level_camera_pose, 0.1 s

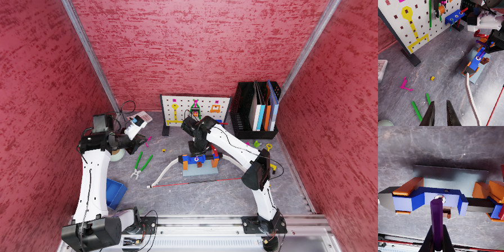R 57 714 402, -4 100 6, 98 3 19, 8. L -193 584 400, 55 64 54, 70 0 -71, 17. Camera 879, 1 77 63, 100 -2 0
R514679351496600506598503519008 L452646350555564554570500429017

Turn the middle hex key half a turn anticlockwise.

R514679351496600506573499568000 L452646350555563554570500429016
